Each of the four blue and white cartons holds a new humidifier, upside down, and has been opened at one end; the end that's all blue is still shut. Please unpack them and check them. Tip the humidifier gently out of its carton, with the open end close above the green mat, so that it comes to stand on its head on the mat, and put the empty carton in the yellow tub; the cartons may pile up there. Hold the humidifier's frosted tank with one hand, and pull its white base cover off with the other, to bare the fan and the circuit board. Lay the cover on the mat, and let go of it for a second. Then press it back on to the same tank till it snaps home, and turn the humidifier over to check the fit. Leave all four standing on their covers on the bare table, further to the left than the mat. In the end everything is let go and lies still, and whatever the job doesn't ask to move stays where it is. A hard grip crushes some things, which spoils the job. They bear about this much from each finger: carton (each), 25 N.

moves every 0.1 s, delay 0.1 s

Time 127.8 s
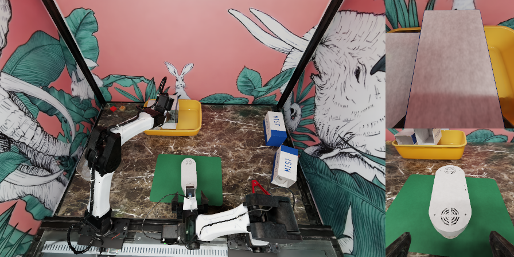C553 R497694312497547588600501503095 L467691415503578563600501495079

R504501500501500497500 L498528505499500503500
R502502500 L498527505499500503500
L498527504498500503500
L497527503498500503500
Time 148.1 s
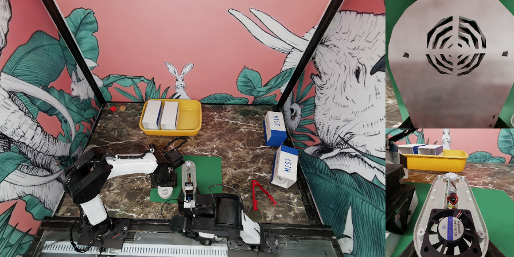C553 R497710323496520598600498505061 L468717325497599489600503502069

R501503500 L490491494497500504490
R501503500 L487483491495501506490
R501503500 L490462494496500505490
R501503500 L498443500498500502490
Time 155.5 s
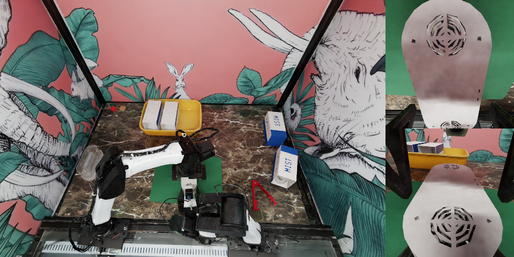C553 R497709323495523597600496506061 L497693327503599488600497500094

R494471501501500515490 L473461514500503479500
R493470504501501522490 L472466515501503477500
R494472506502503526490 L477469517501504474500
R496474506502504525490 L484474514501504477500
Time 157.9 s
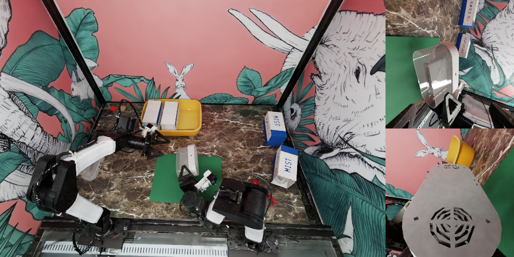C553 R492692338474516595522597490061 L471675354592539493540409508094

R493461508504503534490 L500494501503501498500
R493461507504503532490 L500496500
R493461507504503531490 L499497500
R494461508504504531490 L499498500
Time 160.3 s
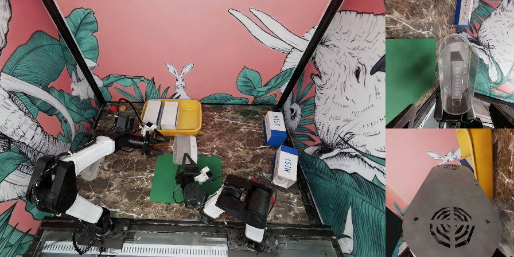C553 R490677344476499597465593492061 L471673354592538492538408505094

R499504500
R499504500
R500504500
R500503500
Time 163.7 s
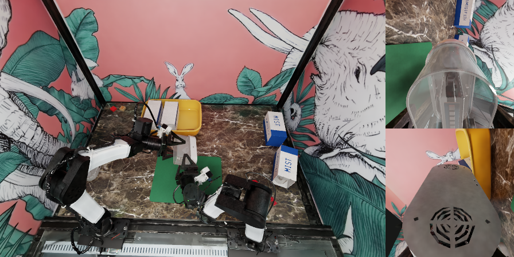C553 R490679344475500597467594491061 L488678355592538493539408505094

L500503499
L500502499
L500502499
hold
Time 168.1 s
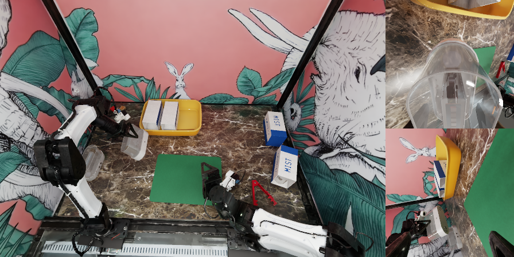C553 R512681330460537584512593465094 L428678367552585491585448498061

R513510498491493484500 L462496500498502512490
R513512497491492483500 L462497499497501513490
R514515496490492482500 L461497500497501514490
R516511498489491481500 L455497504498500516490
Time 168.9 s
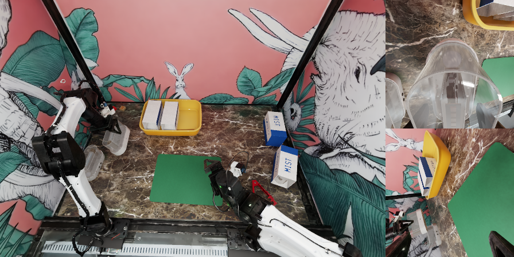C553 R518678332461553575535584459094 L406679375528596494596472497061

R523508495490488482500 L473508520498500517490
R526510493489487482500 L479511525499500517490
R526511493489487482500 L484511526500500516490
R532510493489486482500 L490516526499501514490
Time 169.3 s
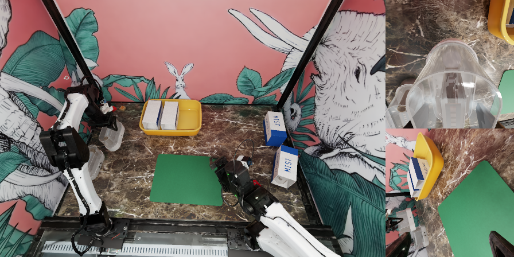C553 R526677334465562570548576457094 L399683384512599494599488497061

R536511492489485481500 L495520527500501512490
R533511492490487483500 L496517522500500510490
R531513490489487484500 L496519513499499507490
R533514491489487485500 L496518505498498506490
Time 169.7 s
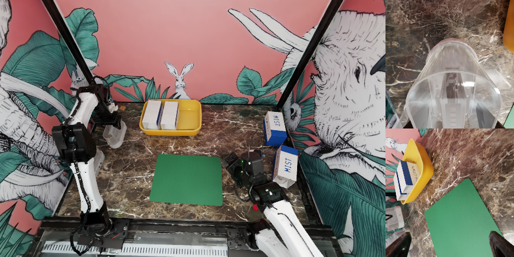C553 R538676336471570565562565457094 L398691392502600493600497494061

R540512493489489485500 L495520502498498504490
R528510492491490489500 L497518499497498503490
R525509491491490490500 L499522496496499502490
R529510492491490489500 L499524494495499502490
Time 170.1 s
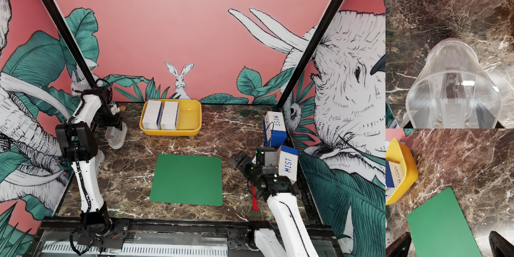C553 R550678337478578558572553456094 L397697394499600493600500494061

R539508494491492488500 L499527492495499502490
R530507494492493490500 L499521493495499501490
R528509493491492491500 L499513495496499501490
R531509493491492490500 L499504497497499501490
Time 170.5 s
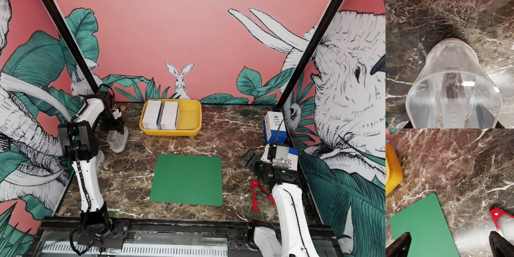C553 R562679338486583553579542456094 L397704393499600490600500494061

R540508494490493489500 L499500496
R530508493491493492500 L499500496
R530507493491493491500 L499500496
R532508493490493491500 L499500496
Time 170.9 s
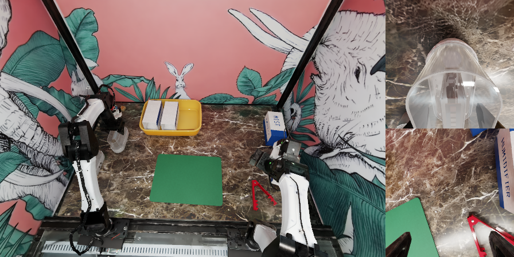C553 R574680339493587548585530457094 L397704393499600490600500494061

R541508493489494489500 L499500497
R532508492490495492500 L499500497
R531509491490495492500 L499500497
R533509492490495492500 L499500497
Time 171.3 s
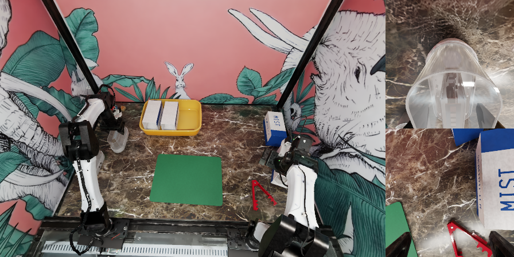C553 R586680340501590543590518460094 L397704393499599490600501495061

R538509493489497492500 L499500497
R529508492490497494500 L499500497
R523508492491497496500 L499500497
R520507491492498497500 L499500497
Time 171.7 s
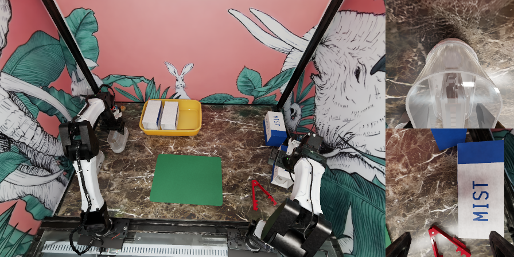C553 R597681341508592538592507462094 L397704393498599489600501495061

R520508491492499497500 L500500498
R516508491493499498500 L500500498
R513507491493499499500 L500500498
R511506492494499499500
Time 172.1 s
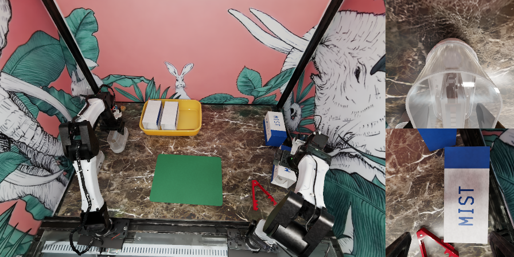C553 R602682341512593535593502463094 L397704393498599489600501495061

R511506493495500500500
R509507492495500500500
R510507493495500500500
R509506494495500500500
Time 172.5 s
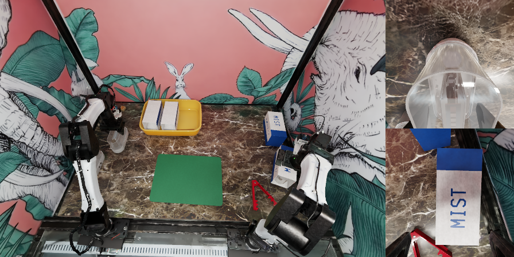C553 R606682340514593533593499464094 L397704393498599489600502495061

R506505494496501501500
R504505494496501502500
R502505493496501502500
R501505493496502502500
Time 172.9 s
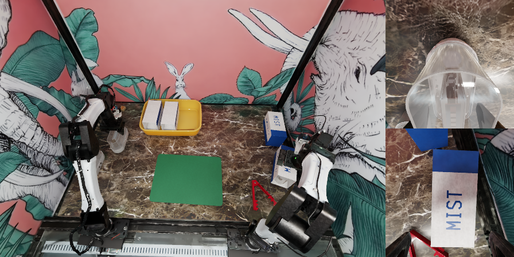C553 R607682341515593532594497465094 L397704393498599489600502495061

R500506492496502503500
R500506492496502503500
R499506493497502503500
R498504494497501502500
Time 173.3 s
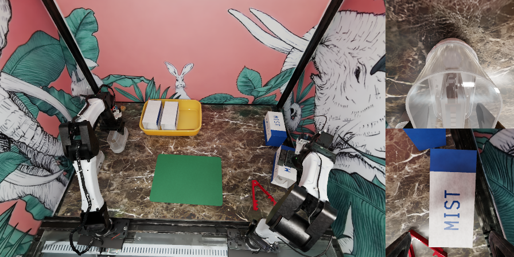C553 R608683340515594531593497464094 L397704393498599489600502495061

R498502496
R498502497
hold
hold
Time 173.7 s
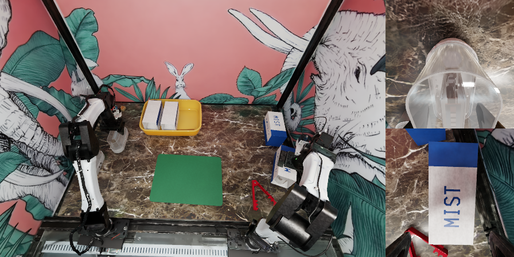C553 R607684339514595529593498464094 L397704393498599489600502495061

hold
hold
R505504505502501499500 L501501500500500500520
R509508510503502498500 L501502500500500499520
R510519513503502498500 L500496499500500499518
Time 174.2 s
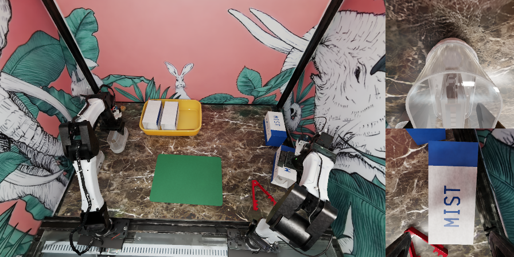C553 R608684339514595529593498464094 L397704392498599488600501495070

R509528513502502499500 L500491503
R506534511 L500479507507500500500
R504533511501500500500 L500469511510500501500
R504525511 L500464514512500501500
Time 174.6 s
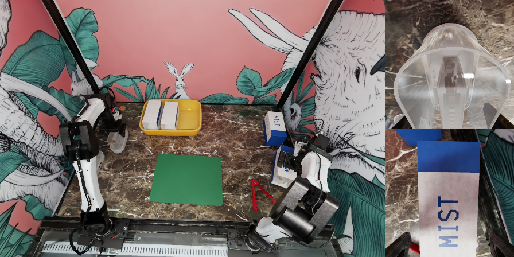C553 R610692342514595529593498462094 L398704389499598482600501495079

R503519510502500499500 L499458516514500501500
R502516509 L499457516515500501500
R500515507 L499460515514500501500
R498515505 L500464515513500501500
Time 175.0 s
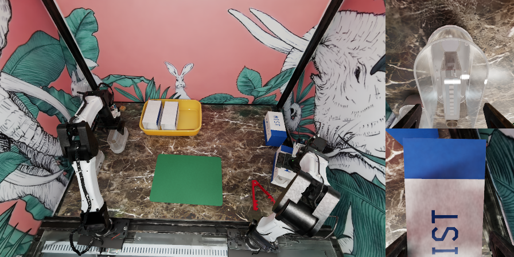C553 R612697344515595529593497462094 L398698389498599486600501495079

R497513504500500501500 L499469514513500501500
R496512504 L499471514512500501500
R496512504 L499471513512500501500
R496511504 L499470514512500501500
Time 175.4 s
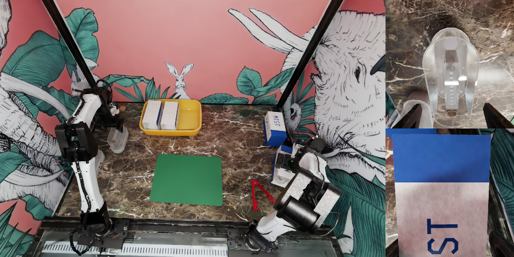C553 R612700345514595529592498462094 L397694390498599488600501495079

R495510503 L499470514513500501500
R495509502 L499472514513500501500
R494508501 L499475514512500501500
R495508501 L499478514512500501500
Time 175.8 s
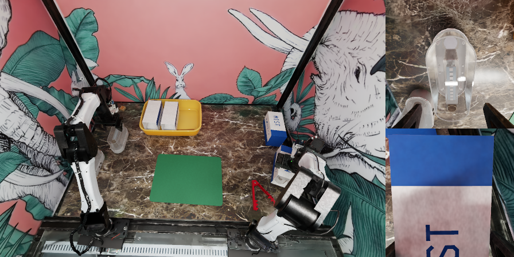C553 R613701346515595529592498462094 L397691390498599489600502495079

R494508501 L499480514511500501500
R494508501 L499480514511500501500
R495506500 L499480514511500501500
R498503500 L499481514511500500500
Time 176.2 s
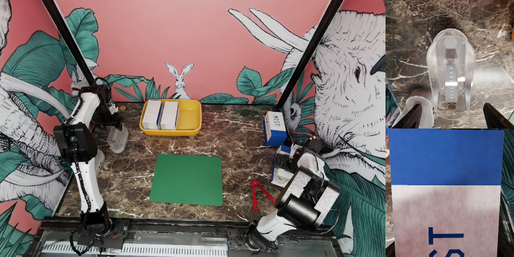C553 R612702346514595529593498462094 L397690390498599490600502495079

L499486512509500500500
L500494508505500500500
L501501505
L501504502
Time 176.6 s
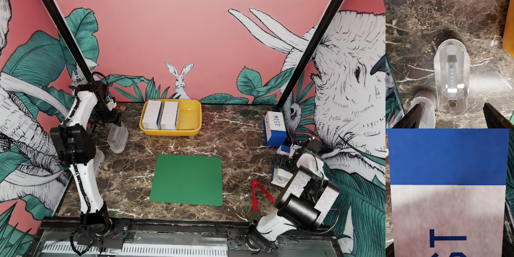C553 R611703346514595529592498462094 L397685393497600499600503495079

L500504500
L500505499
L500505499
L500505499
L500505499
L500505499
L500505499
L500505499
L500504499
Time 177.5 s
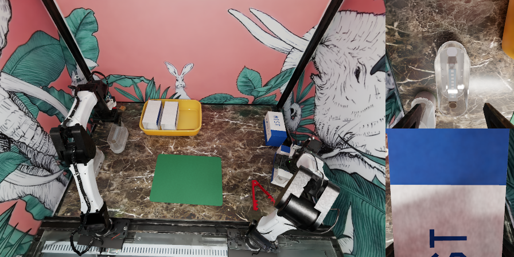C553 R611703346514595529592498462094 L397685393497600500600503495079

L501502499
hold
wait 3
R500500500500500500495
R500500500499500500495
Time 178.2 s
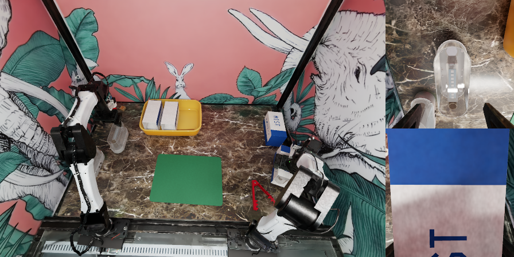C553 R611703346514595529592498462094 L397686393497600498600503495079

R500500500500500500494
R500500500500500500494
R500500500500500500494
R500500500500500500494
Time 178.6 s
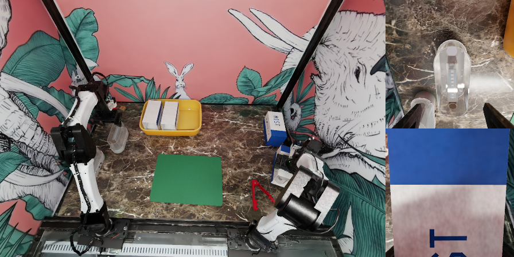C553 R611703346514595529592498462086 L397686393497600498600503495079

R500500500500500500494
R500500500500500500494
R500500500500500500494
hold
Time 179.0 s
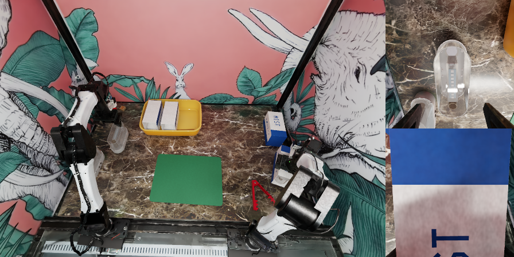C553 R611703346514595529592498462079 L397686393497600498600503495079

hold
hold
R500499500500500500507
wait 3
R497492498499499501500
R494484496499497501500
R496467496500496500500
R500450497503495499500
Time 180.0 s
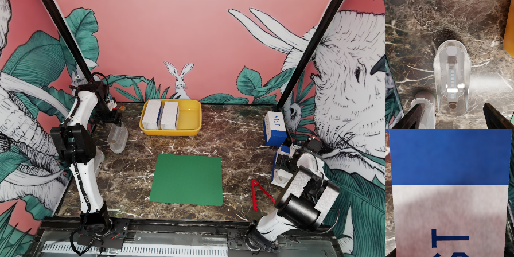C553 R611702345513595528593499462079 L397686393497600498600503495079

R493443499507494497500
R484442501510494495500
R470459498509494496500
R460474499507493498500
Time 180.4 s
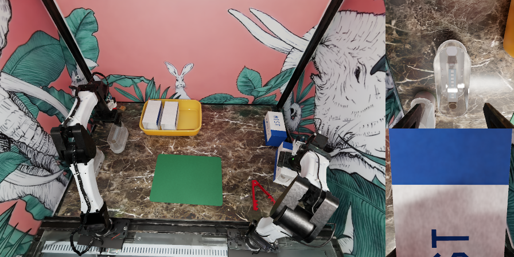C553 R608689343514594531594498466079 L397686393497600498600503495079

R455487499504494500500
R455494497503496501500
R459492498504498500500
R460490498505499499500
